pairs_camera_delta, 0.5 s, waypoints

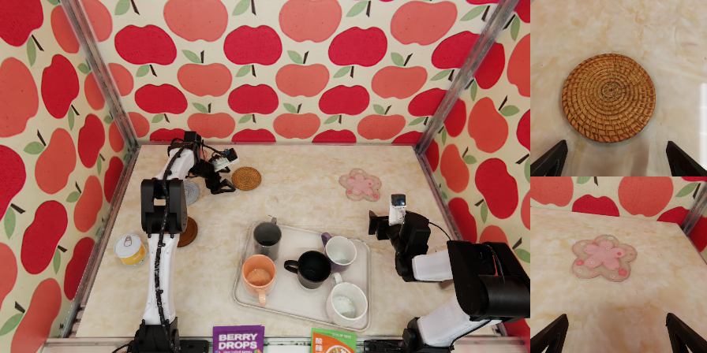R 379 115 955, 2 -47 88, 100 -7 -6, 92. L -126 12 1083, 68 32 66, 28 72 -64, 89. Camera 879, 2 -63 -78

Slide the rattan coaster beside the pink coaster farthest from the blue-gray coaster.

R: rotation rx=+0.1 ry=+0.0 rz=+0.0 | L: position x=+7 y=-1 z=+15 rotation rx=+1.9 ry=-0.4 rz=+0.4 grip=+1
